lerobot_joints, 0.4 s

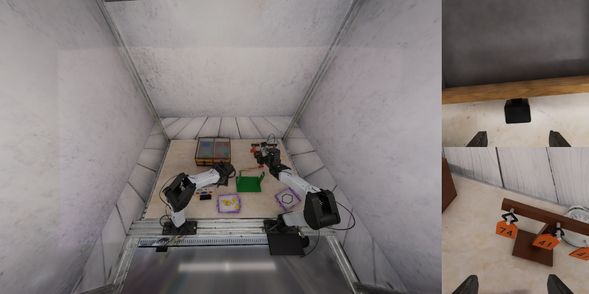R joints 12 81 50 1 5 -9, 423 -236 193, 87 8 -49, 19 -96 18, 60. L joints -47 105 69 -43 -11 -38, 277 57 54, 29 -1 -96, -14 -99 -3, 52. Camera -117 59 902, 65 -1 -76, -1 -100 0
{"right_j1.pos": 12.0, "right_j2.pos": 80.7, "right_j3.pos": 49.8, "right_j4.pos": 1.3, "right_j5.pos": 5.3, "right_j6.pos": -9.3, "right_grip.pos": 68, "left_j1.pos": -47.5, "left_j2.pos": 105.0, "left_j3.pos": 69.1, "left_j4.pos": -42.6, "left_j5.pos": -11.4, "left_j6.pos": -38.4, "left_grip.pos": 59}

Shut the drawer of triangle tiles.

{"right_j1.pos": 24.8, "right_j2.pos": 75.2, "right_j3.pos": 64.0, "right_j4.pos": -31.2, "right_j5.pos": 1.7, "right_j6.pos": -19.6, "right_grip.pos": 50, "left_j1.pos": -44.3, "left_j2.pos": 109.6, "left_j3.pos": 74.5, "left_j4.pos": -38.2, "left_j5.pos": -15.0, "left_j6.pos": -40.2, "left_grip.pos": 60}
